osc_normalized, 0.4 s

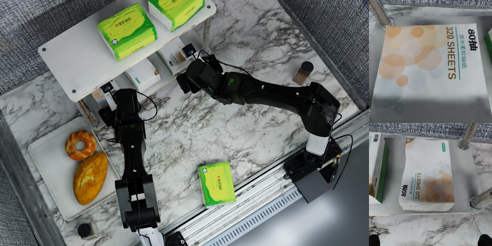R 441 -95 175, 76 -1 -65, 4 -100 6, 89. L 489 176 118, 74 7 -67, 8 -100 -1, 77. Camera -46 227 1465, 25 -15 -96, -52 -85 0

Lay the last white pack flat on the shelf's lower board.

[0.000, 0.000, 0.000, 0.000, 0.000, 0.000, -0.99, 0.173, 0.009, -0.121, 0.001, 0.006, 0.002, -0.45]
